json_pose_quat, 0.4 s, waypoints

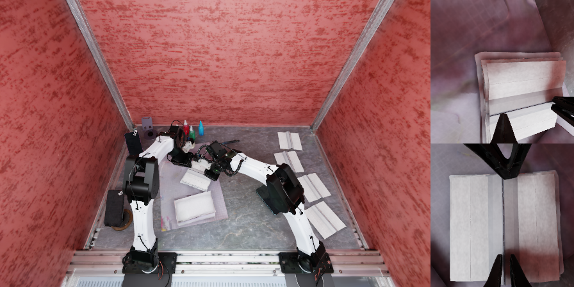R 378 90 43, 19 45 -87, 92 -39 0, 7. L 420 180 54, 6 -39 -92, -36 -87 34, 0. Camera -118 62 891, 63 -1 -77, 0 -100 1
{"right": {"position": [0.378, 0.090, 0.043], "rotation": [0.139, -0.808, -0.534, -0.209], "gripper": 0.007}, "left": {"position": [0.420, 0.180, 0.054], "rotation": [0.188, 0.964, -0.175, 0.066], "gripper": 0.000}}

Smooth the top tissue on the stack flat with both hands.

{"right": {"position": [0.378, 0.091, 0.030], "gripper": 0.006}, "left": {"position": [0.415, 0.181, 0.023], "rotation": [0.191, 0.965, -0.175, 0.052]}}
